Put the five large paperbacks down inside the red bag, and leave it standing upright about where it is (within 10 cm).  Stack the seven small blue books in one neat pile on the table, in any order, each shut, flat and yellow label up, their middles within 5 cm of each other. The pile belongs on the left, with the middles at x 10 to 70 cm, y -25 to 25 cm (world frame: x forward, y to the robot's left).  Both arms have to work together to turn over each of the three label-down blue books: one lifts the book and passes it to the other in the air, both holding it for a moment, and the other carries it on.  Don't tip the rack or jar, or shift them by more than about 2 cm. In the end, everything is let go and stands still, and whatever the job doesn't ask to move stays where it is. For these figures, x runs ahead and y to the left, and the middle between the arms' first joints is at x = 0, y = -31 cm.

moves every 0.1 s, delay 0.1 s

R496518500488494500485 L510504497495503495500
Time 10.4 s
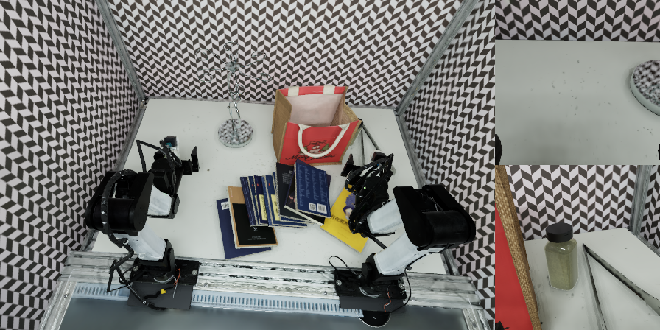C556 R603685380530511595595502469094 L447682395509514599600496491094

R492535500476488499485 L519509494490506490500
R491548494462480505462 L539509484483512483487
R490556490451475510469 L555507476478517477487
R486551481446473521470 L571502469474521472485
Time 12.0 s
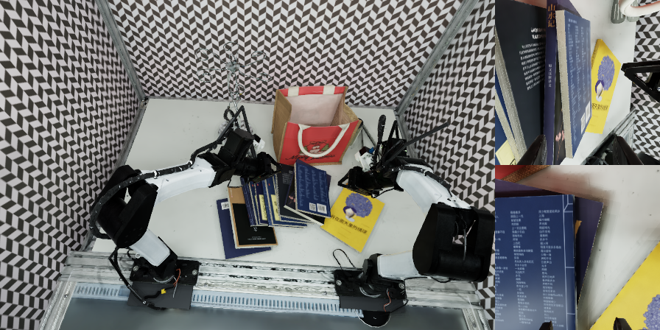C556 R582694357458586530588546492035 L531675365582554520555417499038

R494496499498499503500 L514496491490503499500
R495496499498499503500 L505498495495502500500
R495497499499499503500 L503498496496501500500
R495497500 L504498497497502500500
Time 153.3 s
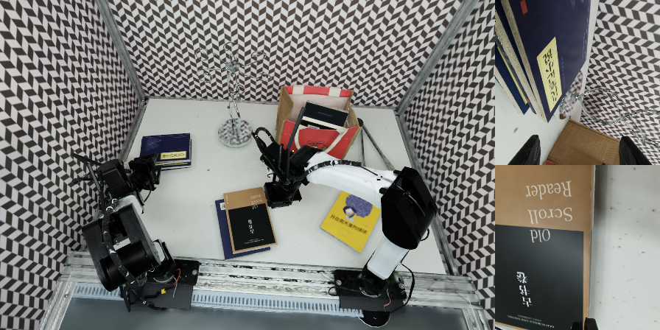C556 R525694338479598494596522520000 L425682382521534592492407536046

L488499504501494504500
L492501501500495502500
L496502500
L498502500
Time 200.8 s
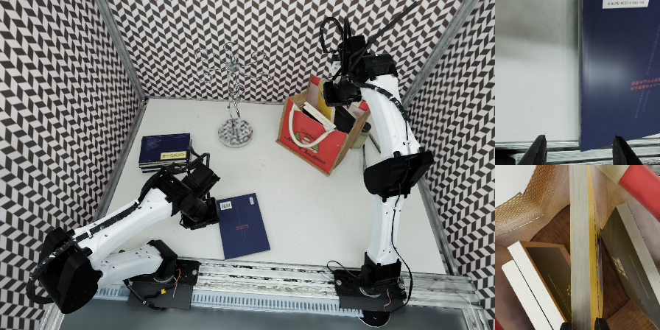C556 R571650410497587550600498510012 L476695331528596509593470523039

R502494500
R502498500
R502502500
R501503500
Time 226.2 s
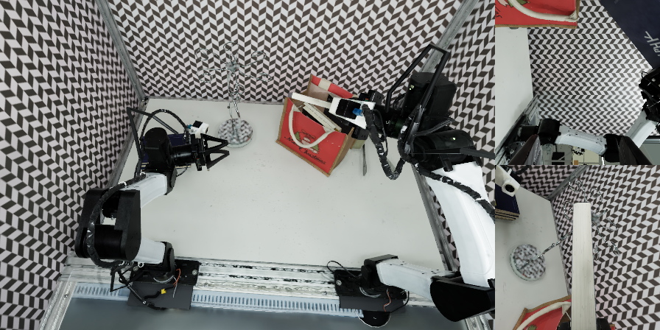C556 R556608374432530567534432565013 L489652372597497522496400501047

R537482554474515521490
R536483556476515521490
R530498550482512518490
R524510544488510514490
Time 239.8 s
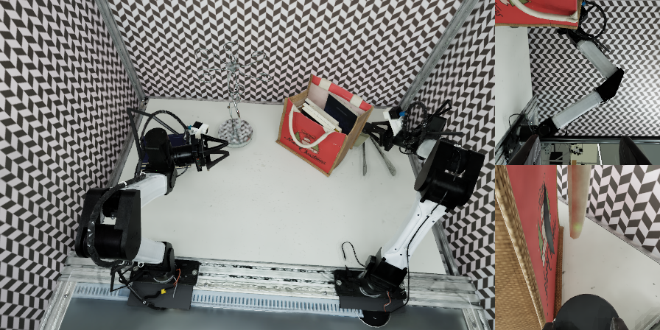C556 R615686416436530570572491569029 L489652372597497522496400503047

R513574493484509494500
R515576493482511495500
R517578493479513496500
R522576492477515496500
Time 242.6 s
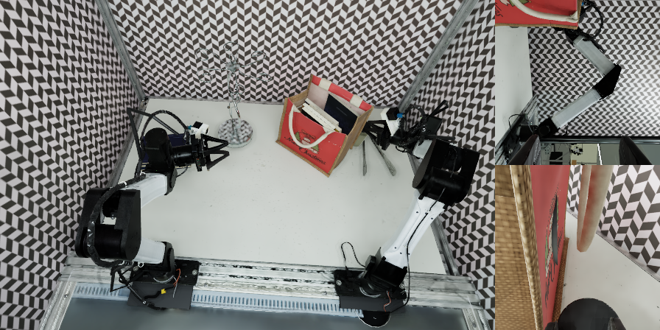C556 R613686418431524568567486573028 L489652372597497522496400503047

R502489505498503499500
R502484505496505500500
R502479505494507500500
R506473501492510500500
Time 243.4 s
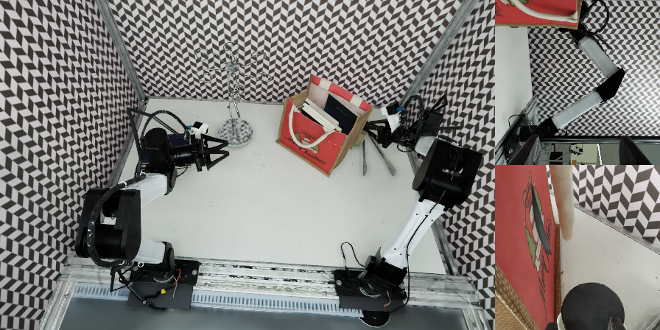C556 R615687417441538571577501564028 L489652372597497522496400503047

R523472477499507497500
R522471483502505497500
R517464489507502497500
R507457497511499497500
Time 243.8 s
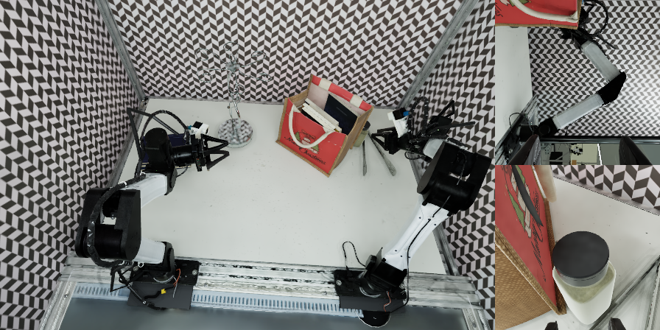C556 R623691410448547571583509555028 L489652372597497522496400503047

R501453501513497497500
R499452503514497497500
R499451504515497496500
R500451504515497496500
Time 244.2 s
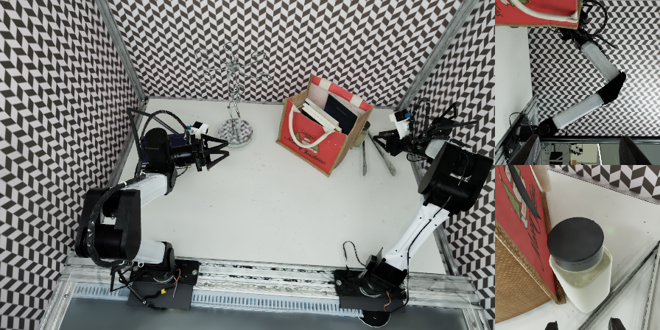C556 R623692409448548570583510555028 L489652372597497522496400503047

R499451504515497496500
R499451504515497497500
R499454504514497497500
R499464503512497498500
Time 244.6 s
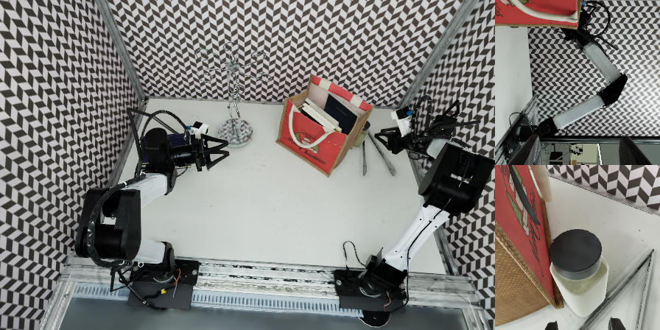C556 R623685410449545573583503556028 L489652372597497522496400503047

R499479502507497500500
R500491501503498501500
R500498501
hold
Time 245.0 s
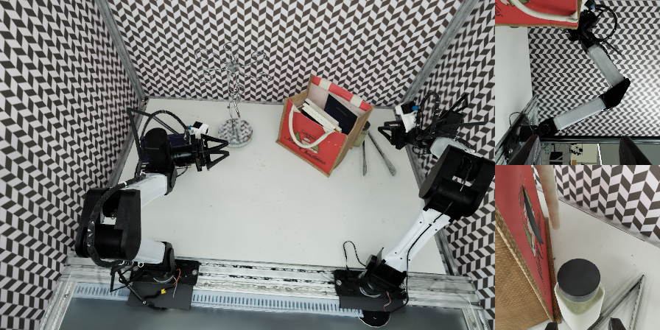C556 R623679411447540575582500558028 L489652372597497522496400503047

hold
R501502501
R501503500
R500504500
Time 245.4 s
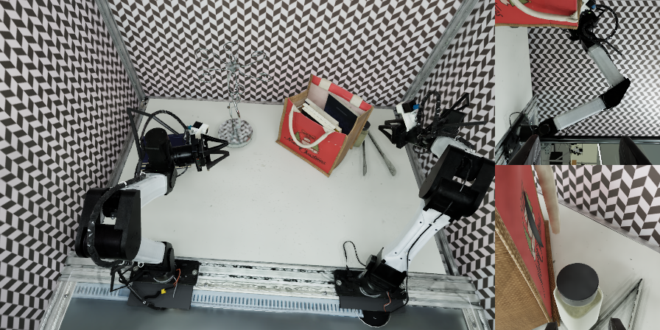C556 R623678411447539575581499558028 L489652372597497522496400503047

R500506499
R500506499
R500505500
R500505500
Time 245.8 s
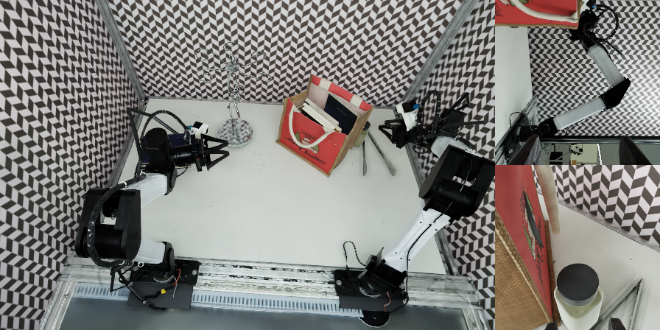C556 R623678411447540575581499558028 L489652372597497522496400503047

R500505500
R500504500
R500503500
R500502500
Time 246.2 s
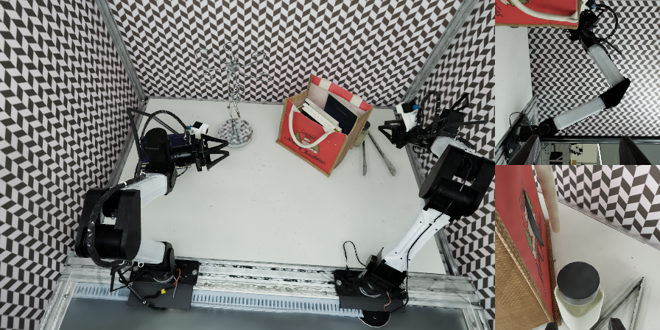C556 R623679411447540575581500558028 L489652372597497522496400503047

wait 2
R500510501500500498500
R499518501500499497500
R499529501499499496500
R498538501499499495500
R499544501498499495500
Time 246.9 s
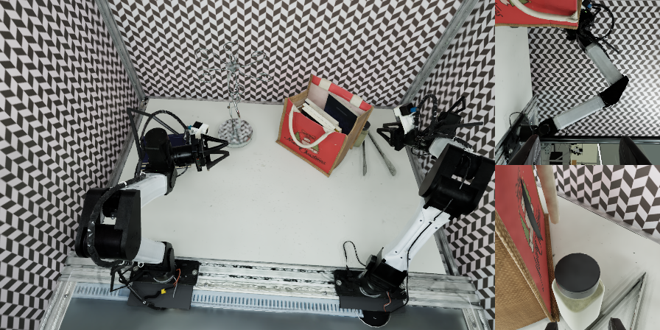C556 R623685411447542574581500559028 L489652372597497522496400503047

R499548501498499495500
R497545502499498495500
R496542502499498495500
R495532506500498495500
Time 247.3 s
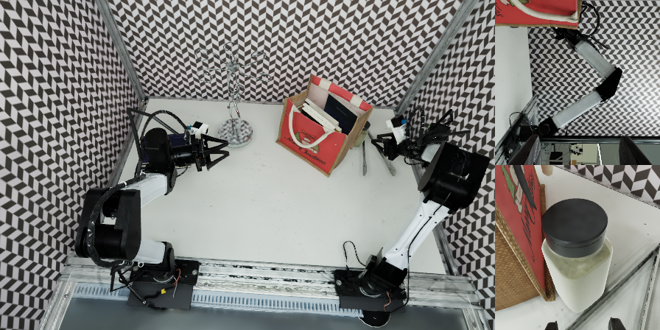C556 R624700410447546571580501560028 L489652372597497522496400503047

R495525508501498495500
R495517510501499497500
R496512511
R496506512501500498500
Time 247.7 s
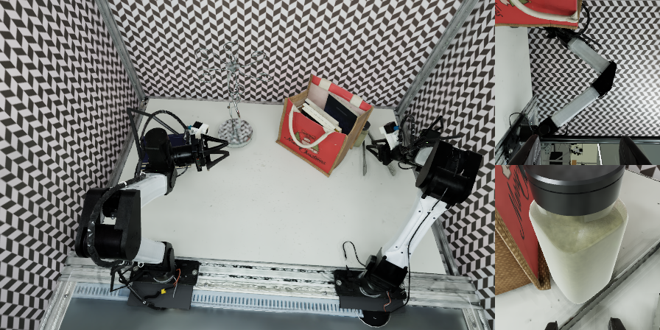C556 R622708411446547570579501561028 L489652372597497522496400503047

R496501513
R494497514
R492498515
R491499515
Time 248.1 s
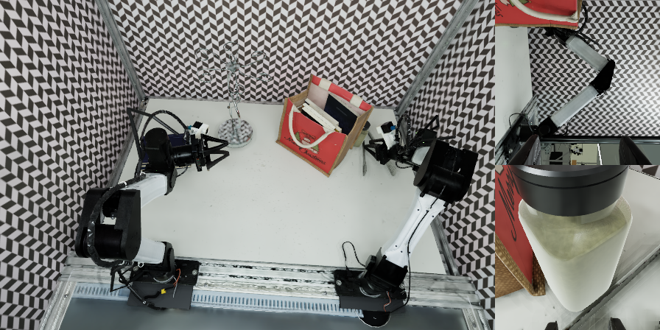C556 R621709414446547570579500561028 L489652372597497522496400503047

R491499515
R492498513
R493498512
R494497510
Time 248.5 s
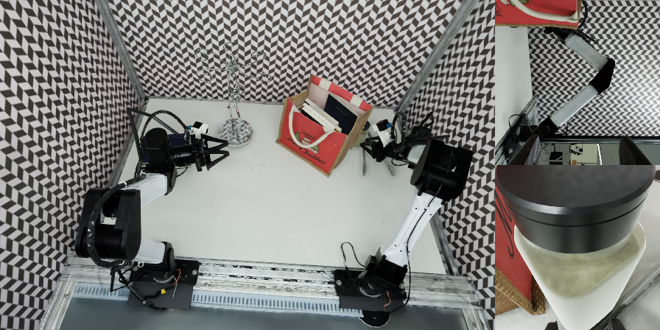C556 R618709416446547569579500562028 L489652372597497522496400503047

R495497509
R496497506
R496496505501500500500
R496497504
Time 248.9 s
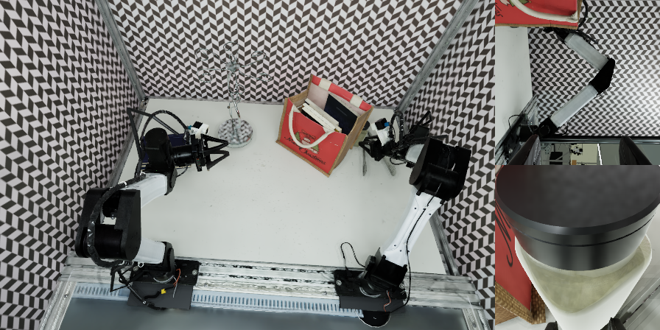C556 R618709417446547570579500561028 L489652372597497522496400503047

R496497504
R496497504
R496497504
R496497504
R497497504
R498497503
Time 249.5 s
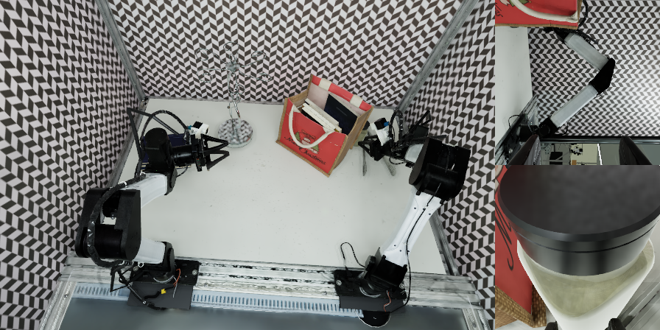C556 R617709418446547569579500561028 L489652372597497522496400503047

R500498502
R501498502
R501498501
R501498501
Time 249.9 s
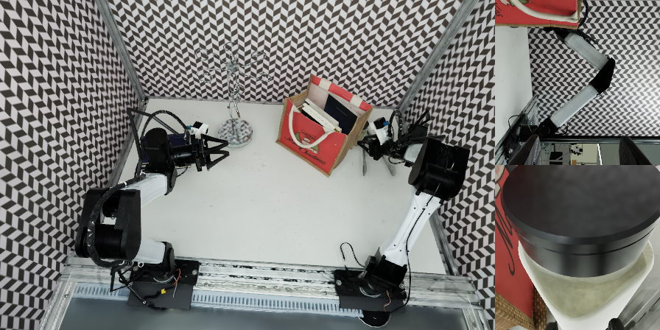C556 R617708418446547570579500561028 L489652372597497522496400503047

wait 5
R500499501
R500498502
R498498503
R497499503
R495500503
R494500504
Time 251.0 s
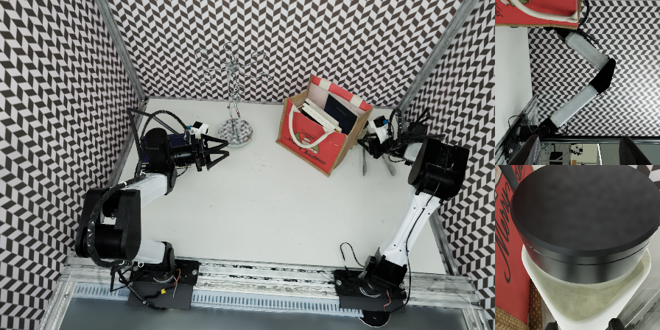C556 R616707419446547570579499561028 L489652372597497522496400503047

R493500504
R493500504
R495498500
R496496496
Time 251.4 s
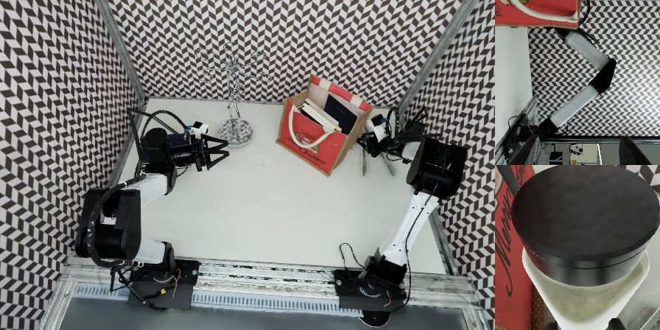C556 R614707421446547570579499561028 L489652372597497522496400503047

R499497491499499500500
R500497487
R504494483
R508491479499500501500
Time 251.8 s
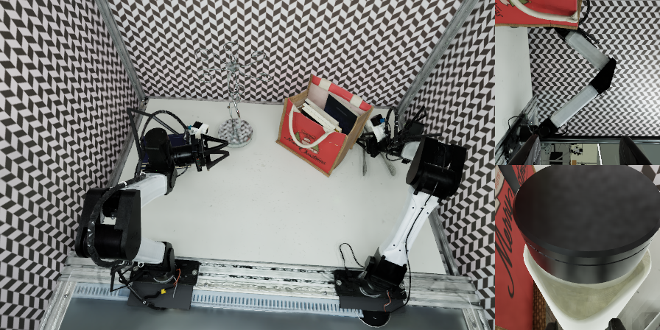C556 R614708420446548569579500562028 L489652372597497522496400503047

R513480477500505501500
R519472475501509501500
R518460471501515501500
R516452470502519500500
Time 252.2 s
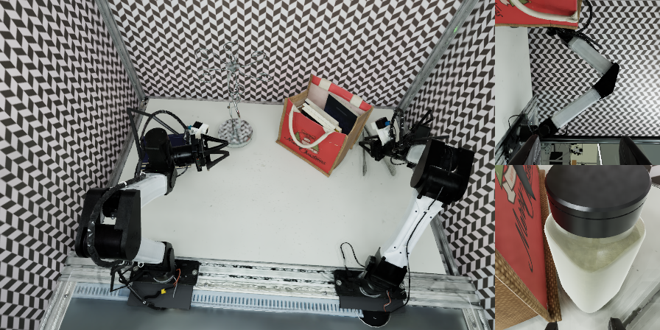C556 R617703413450548572583501556028 L489652372597497522496400503047

R511448462502524501500
R509447458502527501500
R504453454500528502500
R501458453499528502500
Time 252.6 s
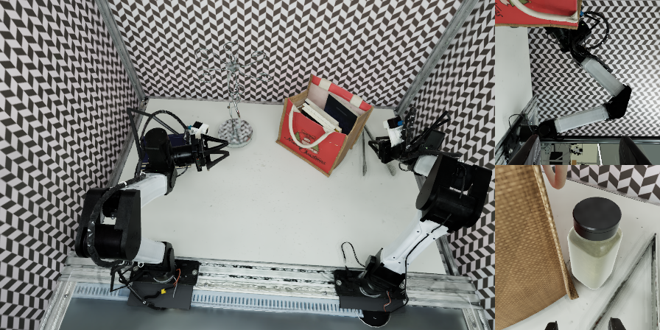C556 R617686399468547582593500537028 L489652372597497522496400503047

R501467463500522502500
R503475473501517501500
R503489487500510501500
R502500494499505501500
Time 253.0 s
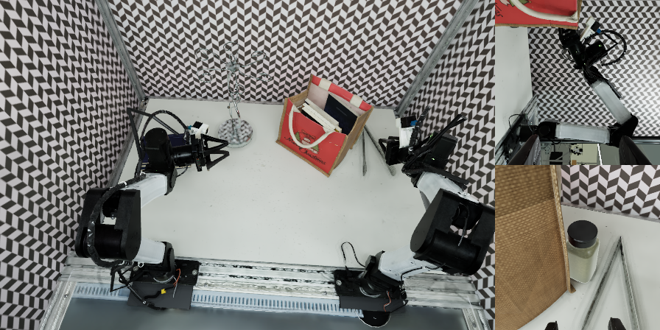C556 R618673390484543589598498519028 L489652372597497522496400503047

R501505496498503501500
R499506496
R499506496
R499505496
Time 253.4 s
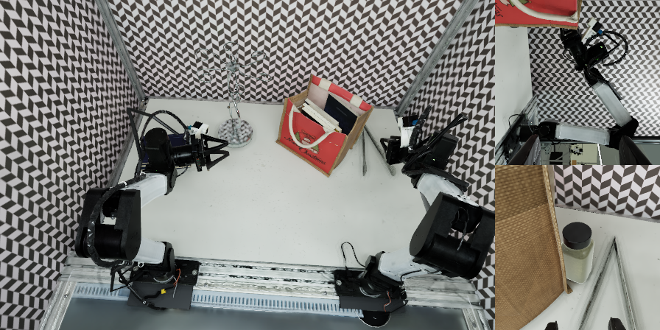C556 R618673390485543589598498517028 L489652372597497522496400503047

R499505496
R499505496
R499505496
R499503497
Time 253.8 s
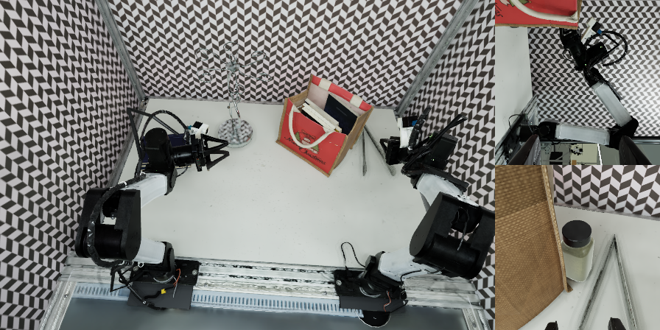C556 R618674390486544588599499517028 L489652372597497522496400503047

R499500498
R499498499
R499498499
hold
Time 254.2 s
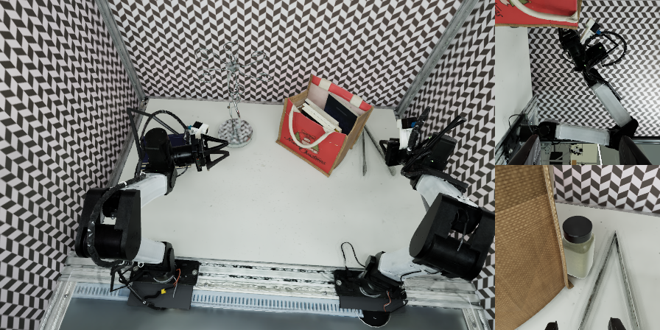C556 R618674389486544589599499516028 L489652372597497522496400503047

hold
hold
hold
hold
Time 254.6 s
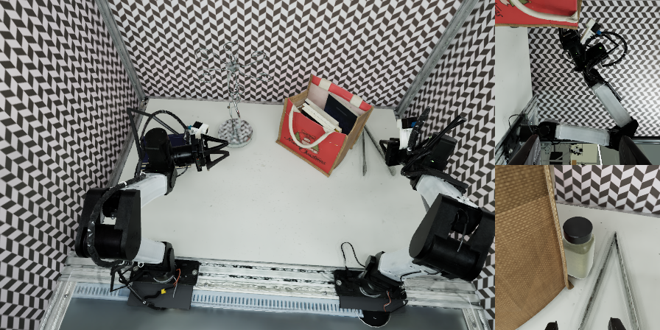C556 R618674389486544589599499516028 L489652372597497522496400503047

hold
hold
hold
hold
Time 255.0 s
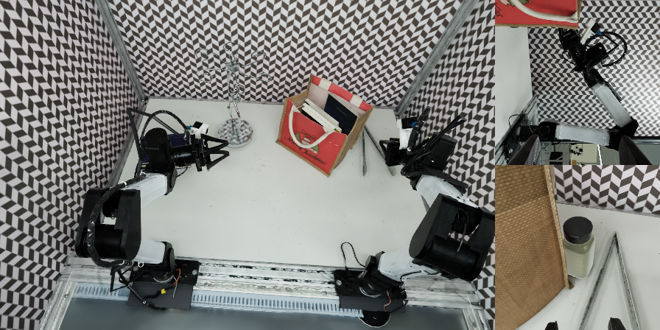C556 R618674389486544588599499516028 L489652372597497522496400503047

hold
hold
hold
hold
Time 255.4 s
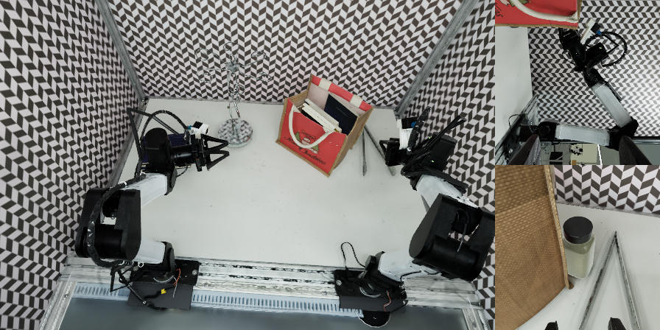C556 R618674389486544588599499516028 L489652372597497522496400503047

done
